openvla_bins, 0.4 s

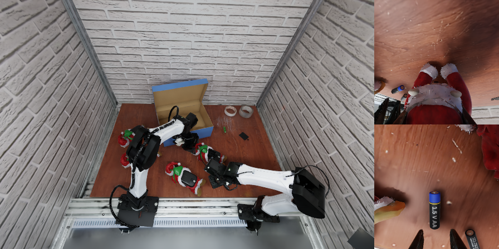R 155 309 833, -11 43 90, 93 -27 24, 30. L 48 145 893, 41 67 62, 35 -74 57, 49. Camera 886, 4 -61 -79

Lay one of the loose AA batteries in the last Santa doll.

128 128 128 129 128 128 82 128 128 128 128 128 128 116
